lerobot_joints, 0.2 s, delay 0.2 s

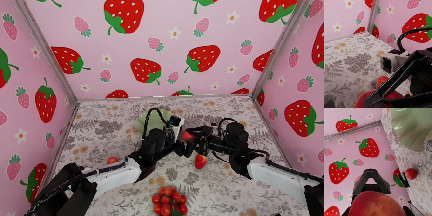R joints 20 81 36 30 -39 96, 331 -74 201, 49 84 -21, -34 -4 -94, 52. L joints -45 98 52 34 10 -13, 335 -70 208, 56 -81 -19, -76 -59 26, 95. Camera -48 43 804, 67 -2 -75, -4 -100 -2
{"right_j1.pos": 20.2, "right_j2.pos": 81.4, "right_j3.pos": 35.9, "right_j4.pos": 29.6, "right_j5.pos": -38.8, "right_j6.pos": 96.0, "right_grip.pos": 55, "left_j1.pos": -45.3, "left_j2.pos": 97.9, "left_j3.pos": 52.3, "left_j4.pos": 33.9, "left_j5.pos": 10.2, "left_j6.pos": -13.0, "left_grip.pos": 99}

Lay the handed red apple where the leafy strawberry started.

{"right_j1.pos": 20.5, "right_j2.pos": 80.9, "right_j3.pos": 36.3, "right_j4.pos": 30.6, "right_j5.pos": -36.8, "right_j6.pos": 96.8, "right_grip.pos": 43, "left_j1.pos": -45.2, "left_j2.pos": 98.2, "left_j3.pos": 52.3, "left_j4.pos": 33.7, "left_j5.pos": 10.2, "left_j6.pos": -12.8, "left_grip.pos": 100}
